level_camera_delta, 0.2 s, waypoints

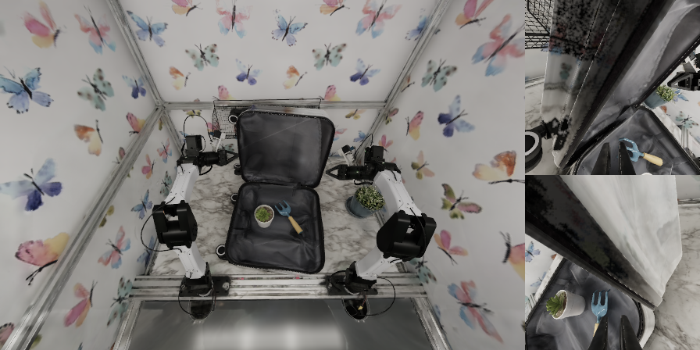R 304 633 526, -73 52 45, 68 58 44, 12. L -126 583 582, 86 29 43, 52 -54 -66, 10. Camera 897, 0 78 63, 100 0 0

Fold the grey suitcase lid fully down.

R511469520509494517491 L485505534493509486498
